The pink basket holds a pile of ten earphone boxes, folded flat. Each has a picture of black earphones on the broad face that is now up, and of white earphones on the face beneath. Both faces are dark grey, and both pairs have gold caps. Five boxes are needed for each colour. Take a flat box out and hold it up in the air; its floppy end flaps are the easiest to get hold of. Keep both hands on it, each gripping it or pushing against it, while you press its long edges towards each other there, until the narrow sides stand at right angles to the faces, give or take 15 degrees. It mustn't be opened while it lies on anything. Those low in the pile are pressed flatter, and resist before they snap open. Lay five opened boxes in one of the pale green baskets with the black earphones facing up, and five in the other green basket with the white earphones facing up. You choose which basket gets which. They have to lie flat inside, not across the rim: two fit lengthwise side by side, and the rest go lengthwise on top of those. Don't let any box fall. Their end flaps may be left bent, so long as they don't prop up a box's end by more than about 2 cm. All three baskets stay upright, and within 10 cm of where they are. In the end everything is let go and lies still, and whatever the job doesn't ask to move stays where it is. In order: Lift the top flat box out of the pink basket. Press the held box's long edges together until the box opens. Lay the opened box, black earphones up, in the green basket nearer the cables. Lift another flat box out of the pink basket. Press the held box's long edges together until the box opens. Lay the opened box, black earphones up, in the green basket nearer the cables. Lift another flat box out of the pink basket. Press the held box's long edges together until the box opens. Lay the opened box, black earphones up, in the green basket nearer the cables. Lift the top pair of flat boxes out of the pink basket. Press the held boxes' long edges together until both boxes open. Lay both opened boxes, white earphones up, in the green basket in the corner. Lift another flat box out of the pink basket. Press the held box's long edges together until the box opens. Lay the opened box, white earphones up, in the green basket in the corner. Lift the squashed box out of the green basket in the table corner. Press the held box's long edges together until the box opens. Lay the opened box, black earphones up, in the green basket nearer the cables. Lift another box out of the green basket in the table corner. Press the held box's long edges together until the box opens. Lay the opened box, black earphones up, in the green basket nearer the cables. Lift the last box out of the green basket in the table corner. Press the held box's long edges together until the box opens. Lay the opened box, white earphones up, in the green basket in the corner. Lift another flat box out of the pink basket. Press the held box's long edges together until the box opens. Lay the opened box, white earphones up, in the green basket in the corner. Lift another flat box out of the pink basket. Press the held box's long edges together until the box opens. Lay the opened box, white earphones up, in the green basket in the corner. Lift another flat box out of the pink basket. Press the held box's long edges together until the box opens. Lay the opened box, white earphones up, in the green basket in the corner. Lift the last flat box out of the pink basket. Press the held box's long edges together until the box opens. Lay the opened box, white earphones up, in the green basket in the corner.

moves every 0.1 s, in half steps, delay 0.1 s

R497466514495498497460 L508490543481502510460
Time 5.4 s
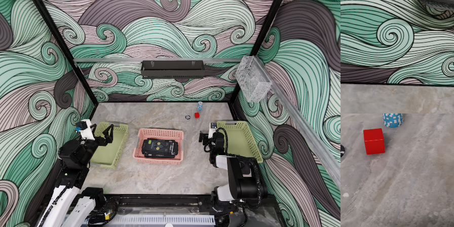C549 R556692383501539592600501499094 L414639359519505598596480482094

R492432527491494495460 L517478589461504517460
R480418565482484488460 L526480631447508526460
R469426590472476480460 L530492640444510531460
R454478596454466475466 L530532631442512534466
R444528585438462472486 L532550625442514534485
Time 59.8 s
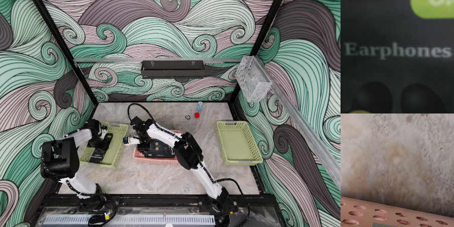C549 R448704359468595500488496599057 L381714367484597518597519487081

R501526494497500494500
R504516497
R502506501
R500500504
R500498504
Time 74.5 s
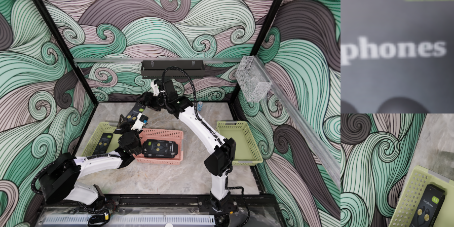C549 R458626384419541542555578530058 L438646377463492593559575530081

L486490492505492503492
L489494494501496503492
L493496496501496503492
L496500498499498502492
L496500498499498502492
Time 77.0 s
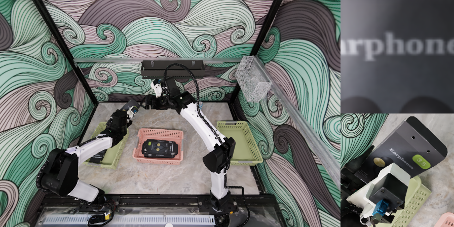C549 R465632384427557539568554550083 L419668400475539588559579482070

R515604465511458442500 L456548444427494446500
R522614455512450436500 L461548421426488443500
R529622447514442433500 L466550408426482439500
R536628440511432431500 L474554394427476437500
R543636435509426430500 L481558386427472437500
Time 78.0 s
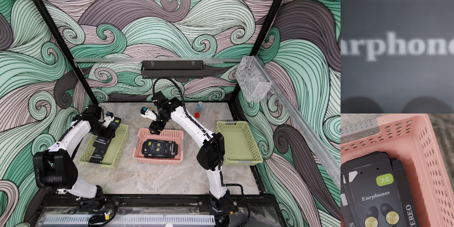C549 R473667371460591514532500595083 L401687371506596526597501475070

R538566448488458468500 L522500453474482468500
R528536463488476480500 L522492476486492481500
R523528467488486484500 L517492486492496486500
R521526466487490486500 L512492491494496490500
R520526468486492488500 L511492492495498493500
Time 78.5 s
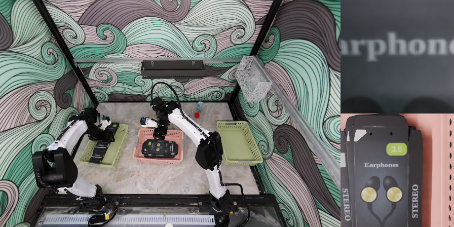C549 R476674367469595508511496599083 L403688364518597515598484486070

R517524468486494488500 L507492495497498494500
R513516477489498491500 L503492499
R508510486493500496500 L502494501
R504506493
hold
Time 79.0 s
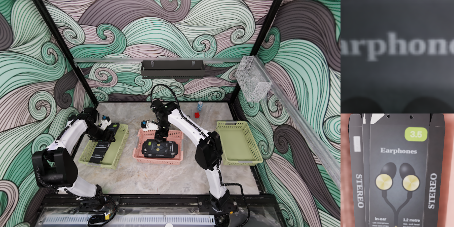C549 R478677363474597501508501600083 L404687363521597514597481487070

R499496502
R496496503
R496496503
R496496503
R497496501
R499496502
R497496501
R499496502
hold
R452526512503502504494 L497520501
R405554523504504505494 L497540501
R366580531506506506493 L498560499
R351596534506506506500 L499572497
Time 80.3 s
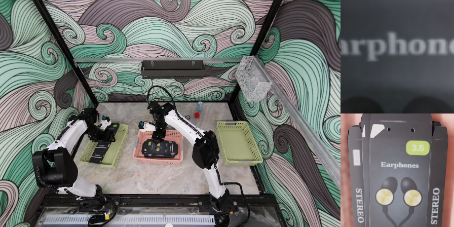C549 R471682364473596501508502600077 L404689363521597514597481488070

R379592533509508505500 L500574500
R405584535511510506500 L499570502
R442570530510510503500 L499568502
R462560527510508503500 L499564502
R478546524510506503500 L499560502
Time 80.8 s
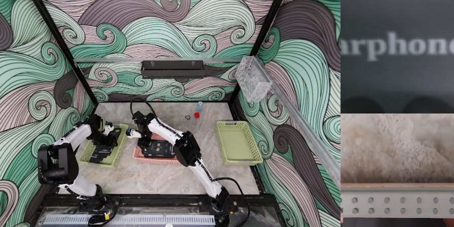C549 R451702366473596500510503599074 L404702362521597512597480488070

R488538518510504503500 L499554502
R496536511507502499500 L500548500
R499528511507502499500 L499542497
R496514511508502502500 L500538496
R497512510506502501500 L499536493
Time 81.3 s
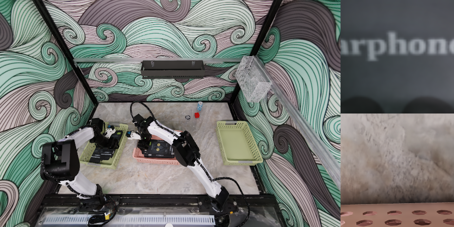C549 R450708367472596502512501599074 L404710363521597514597480488070

R497506510507500499500 L500530491
R497500510509500500500 L500522491
R499500511507500499500 L500516491
R500500509507500499500 L501514489
R500498509507500499500 L501514487
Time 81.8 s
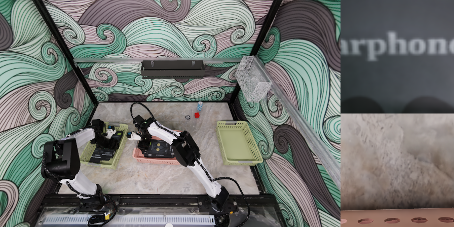C549 R450710367471596502512501599074 L404712364521597515597481488070

R500498509507500499500 L502514485
R501498507505500498500 L501512487
R502498505 L500508491
R500498504 L499504497
R501498503
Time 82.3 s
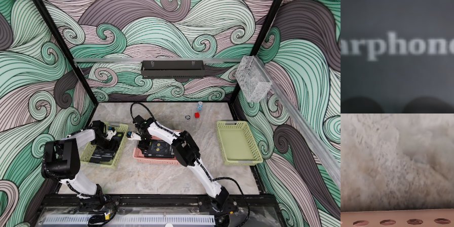C549 R450710368471596504512500599074 L404714362521597513597480488070

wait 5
R500494500
R500490500
R500490500
R500490500
R500490500
R500490500
R500490500
R500490500
R500492500
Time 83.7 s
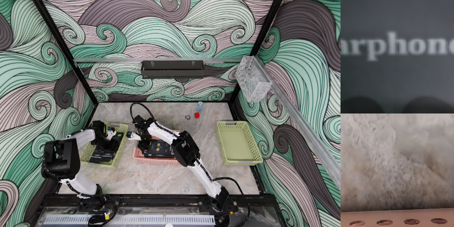C549 R450710368472596505512498599074 L404714362521597513597481488070

R500492500
R498494499
R497496501
R497496501
R497496501
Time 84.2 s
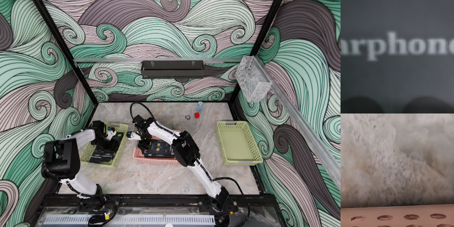C549 R450709368473596505512498599074 L404714362521597513597481488070

hold
hold
R498498499501500503477 L500500500500500500514
R498498499501500503477 L500500500500500500510
R498500499501500503488 L500500500500500500506
hold
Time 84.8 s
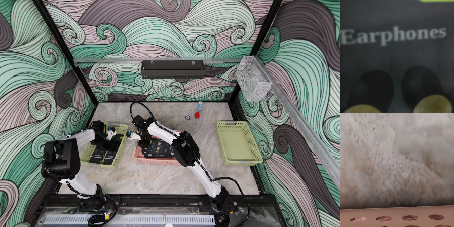C549 R450709369472596505512498599052 L404714362522597513597479488081

hold
hold
R501494503
R501494507
R493494517
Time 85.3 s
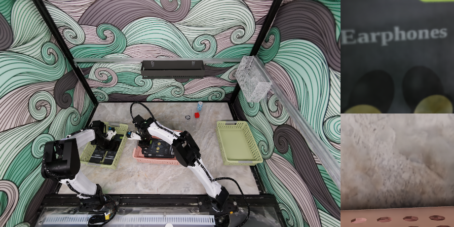C549 R450709369472596505512498599052 L404714362522597513597480488081

R483494523
R485500519
R498530508494500494500
R515558494487500486500
R515558494489500487500
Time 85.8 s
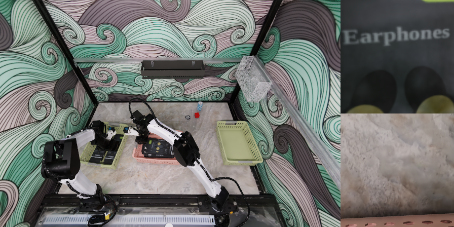C549 R446701372466594509512494599052 L404714362521597513597480488081

R510550499490502490500
R507544499491502491500
R507538499493502492500
R507526499496502495500
R504508500
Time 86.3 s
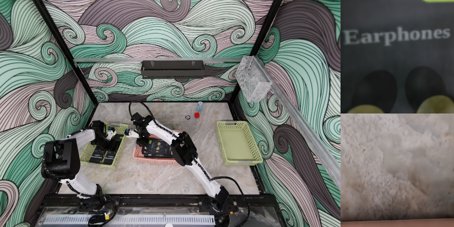C549 R447708371471596505512498599052 L404714363521597513597480488081

hold
hold
hold
hold
R499496502
R497492501
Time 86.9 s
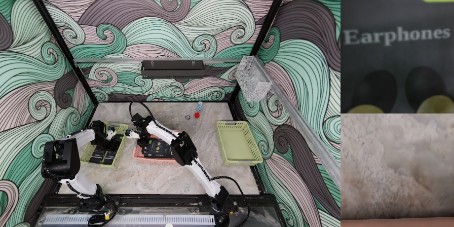C549 R448709371472596504512499599052 L404714363521597513597480488081

R496492503
R497490501
R497488501
R499488502
R500488500
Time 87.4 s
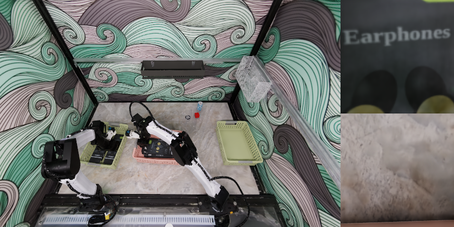C549 R448710371472596505512499599052 L404714363521597513597480488081

R500488500
R500488500502500501532
R500490500500500500532
R500492500500500500517
R500494500
R500494500
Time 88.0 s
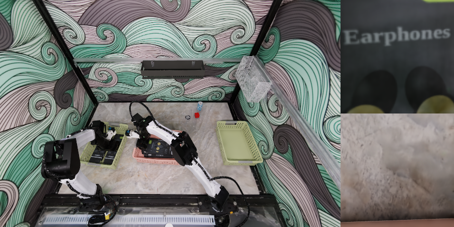C549 R448709371471596505512499599083 L404714363521597513597480488081

R499494502
R500462500
R502432501504500502500
R529416493501498498500
R558414482497498494500
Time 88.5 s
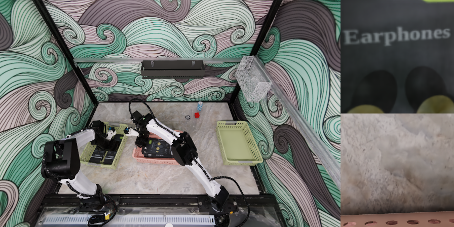C549 R447702372470595506512497599083 L404714363521597513597480488081

R599416470493496487500
R624418466494494483500
R641430457489490478500
R642438453488488477500
R601472462488490480500
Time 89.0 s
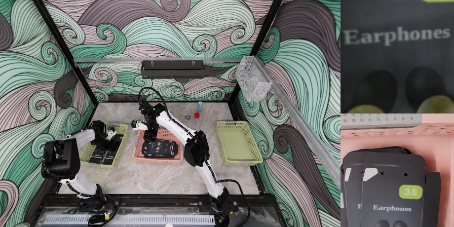C549 R465681368473596506512498599083 L404714363521597513597480488081

R559504471489490483500
R524526481492492486500
R509536487492492489500
R508534490492494489500
R505530491494494490500
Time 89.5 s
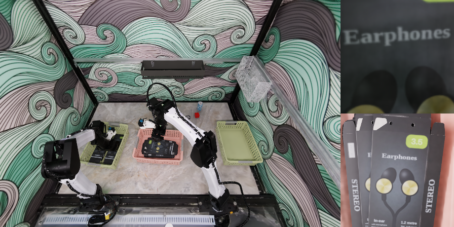C549 R475675365477597503511499599083 L404714363521597513597480488081

R503528495495496493500
R500526496497498494500
R499524497496498495500
R497516501
R498510504
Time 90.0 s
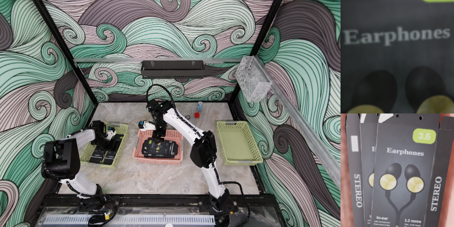C549 R476678364480598501508500600083 L404714363521597513597480488081

R498504504
R498498504
R498494504
R498494504
R499496502
R498496504
R499496502
R499496502
R499496502
R500496500
hold
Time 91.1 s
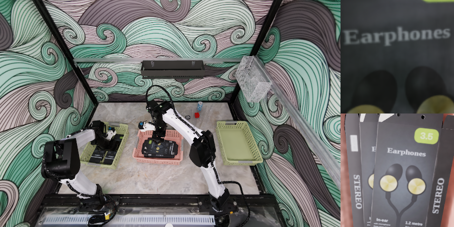C549 R476679364481598500508501600083 L404714363521597513597480488081

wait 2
R454528513502506505492
R405558527505512512492
R370588538507516516500
R356606537506520517500
R384602532506518515500
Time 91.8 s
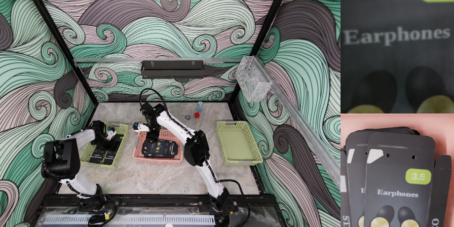C549 R464688367478597502511500599076 L404714363521597513597480488081

R408588534506516515500
R443568528508512511500
R462556523506510510500
R480544516505506507500
R489540508503504504500
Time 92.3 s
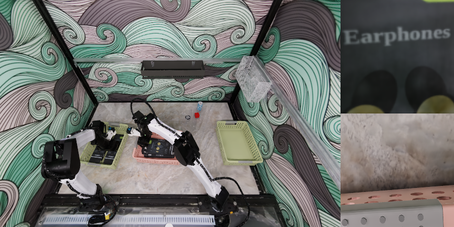C549 R451704370473596505517499599076 L404714363521597513597480488081

R494534503
R496530503
R499522502
R497514501
R496506503
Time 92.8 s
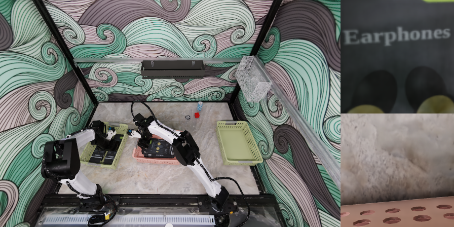C549 R451709371473596506517499598076 L404714363521597513597480488081

R496504503
R497506501
R497506501
R500506500
hold
